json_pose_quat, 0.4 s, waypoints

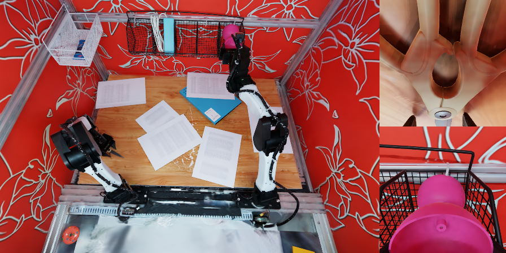R 640 -166 344, 100 1 -1, 1 -100 1, 82. L 213 425 15, -12 -23 -97, 90 -44 -1, 46. Camera -121 23 939, 47 0 -88, 3 -100 2
{"right": {"position": [0.640, -0.166, 0.344], "rotation": [0.000, 0.709, 0.009, 0.705], "gripper": 0.082}, "left": {"position": [0.213, 0.425, 0.015], "rotation": [0.067, 0.842, 0.523, -0.114], "gripper": 0.046}}

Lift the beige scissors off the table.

{"right": {"position": [0.642, -0.164, 0.337], "rotation": [-0.004, 0.711, 0.011, 0.704], "gripper": 0.071}}
